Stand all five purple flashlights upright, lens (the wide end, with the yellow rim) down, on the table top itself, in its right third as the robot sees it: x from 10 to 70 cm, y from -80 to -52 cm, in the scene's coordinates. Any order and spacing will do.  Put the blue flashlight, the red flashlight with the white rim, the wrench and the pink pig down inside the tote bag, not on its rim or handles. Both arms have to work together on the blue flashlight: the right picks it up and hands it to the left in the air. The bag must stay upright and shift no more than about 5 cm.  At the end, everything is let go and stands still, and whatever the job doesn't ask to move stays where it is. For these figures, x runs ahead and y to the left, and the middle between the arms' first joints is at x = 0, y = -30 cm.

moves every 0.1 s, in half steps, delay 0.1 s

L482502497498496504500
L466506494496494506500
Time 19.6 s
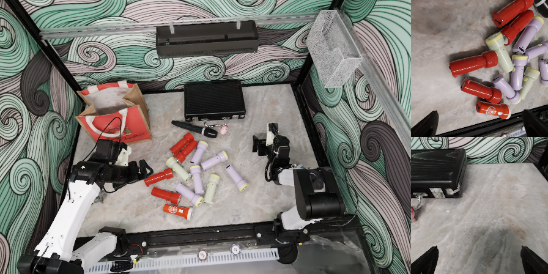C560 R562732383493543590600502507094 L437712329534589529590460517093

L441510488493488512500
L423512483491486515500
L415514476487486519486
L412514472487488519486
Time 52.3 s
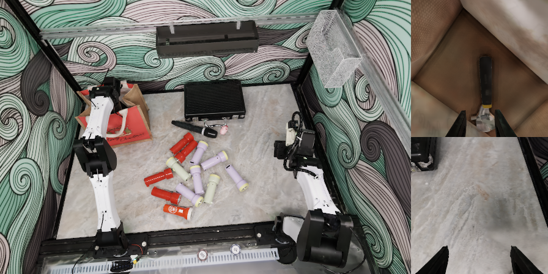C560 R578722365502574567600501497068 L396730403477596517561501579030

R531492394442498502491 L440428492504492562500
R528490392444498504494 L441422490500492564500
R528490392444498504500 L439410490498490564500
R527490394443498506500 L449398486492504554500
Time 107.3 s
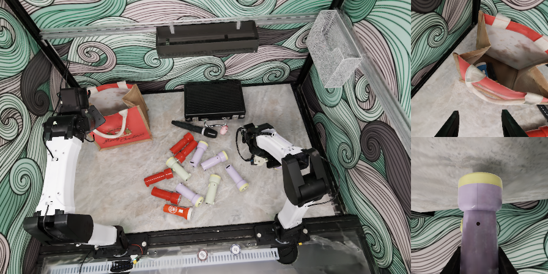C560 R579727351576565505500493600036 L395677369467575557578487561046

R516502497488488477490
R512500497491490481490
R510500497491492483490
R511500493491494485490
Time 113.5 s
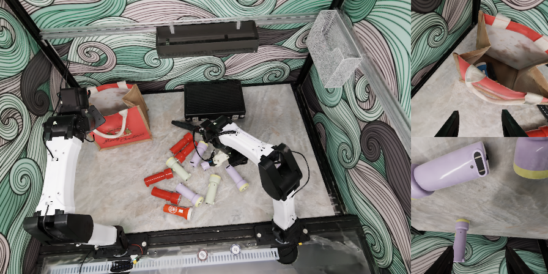C560 R533724354548587511474502596057 L395677369467575557578487561046

R401528509485480537500
R401526509485480537500
R405526507487482537500
R425522505490486529500
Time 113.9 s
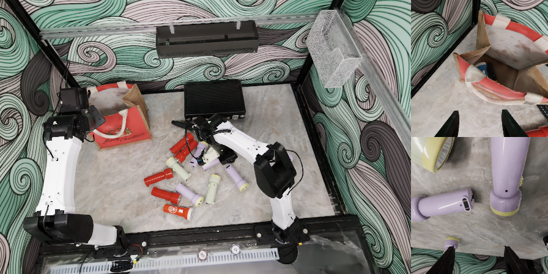C560 R520727356532594510465502594056 L395677369467575557578487561046

R436520504490486525500
R441516506492488522500
R445516506493488520500
R452514503493490518500
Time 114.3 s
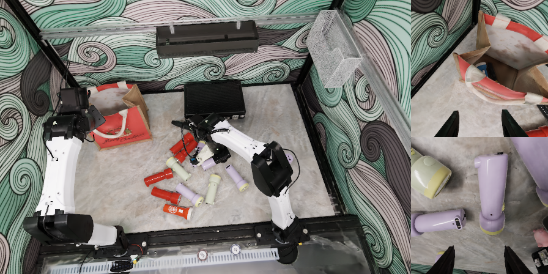C560 R512729357520598508460501591056 L395677369467575557578487561046

R460514501495492516500
R464512501495494514500
R464512501497494512500
R464512503497494512500
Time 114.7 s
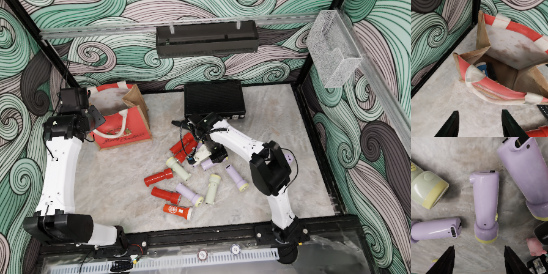C560 R508729358514599506457501590056 L395677369467575557578487561046

R464512503497494512500
R466510504495494512500
R472510502497496510500
R478508500497496508500
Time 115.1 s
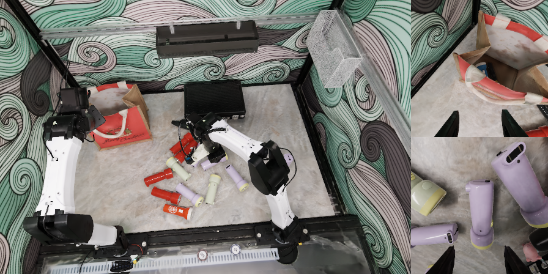C560 R505730358510599505455500590056 L395677369467575557578487561046

R482508499498496506500
R484508499
R486508499
R486508499
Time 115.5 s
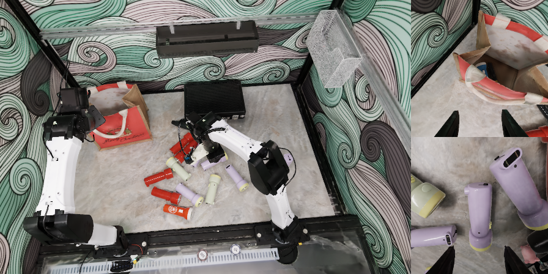C560 R504730358509599505455500589056 L395677369467575557578487561046

R488508499
R490506499
R496504502
hold
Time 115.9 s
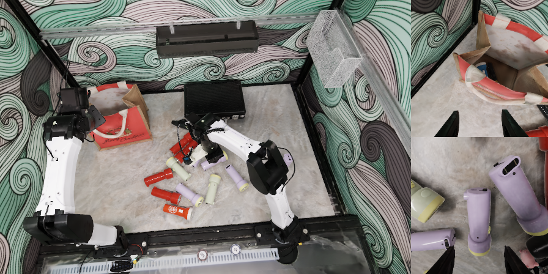C560 R503731358508600504454500589056 L395677369467575557578487561046

hold
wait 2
R502514500
R504530498
R506552498
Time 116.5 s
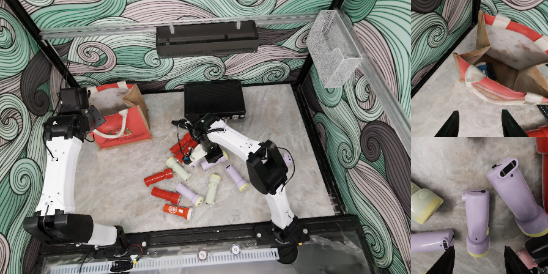C560 R502732358507600505454499589056 L395677369467575557578487561046

R510564495
R506558498
R504550500
R502542502
